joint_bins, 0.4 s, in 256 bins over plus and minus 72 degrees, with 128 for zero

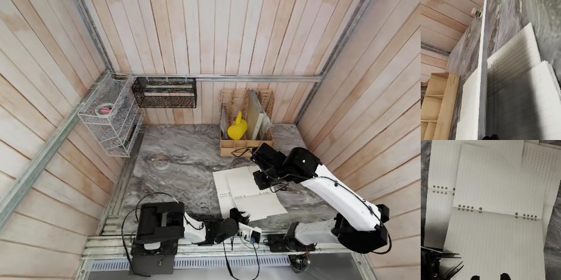R joints 51 77 94 -92 12 30, 181 -143 271, 31 8 -95, 32 -95 3, 17. L joints -86 102 32 51 -26 52, 104 -118 91, 50 -82 -29, -55 -4 -83, 2. Camera -113 68 884, 63 -2 -77, -2 -100 1

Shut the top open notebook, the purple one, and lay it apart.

130 128 129 128 128 127 43 128 128 128 129 128 128 0
